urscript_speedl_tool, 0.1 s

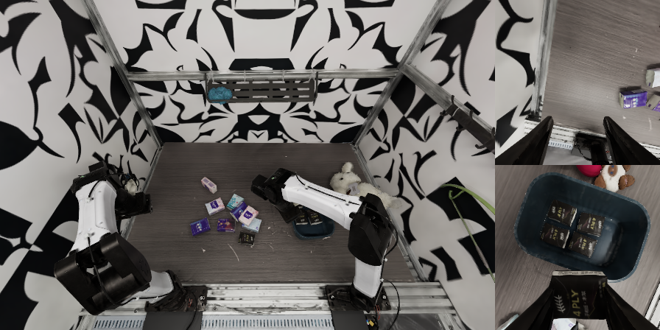R 167 686 328, 41 90 18, 42 0 -91, 54. L -389 640 297, -2 99 14, 97 -1 25, 67. Camera 801, 0 78 63, 100 0 0

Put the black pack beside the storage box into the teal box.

speedl(in_tool([0.100, -0.049, 0.049, -0.12, 0.00, 0.25]), a=5) # right
rq_move(130) # right
speedl(in_tool([0.000, 0.000, 0.000, 0.00, 0.00, 0.00]), a=5) # left
rq_move(56) # left
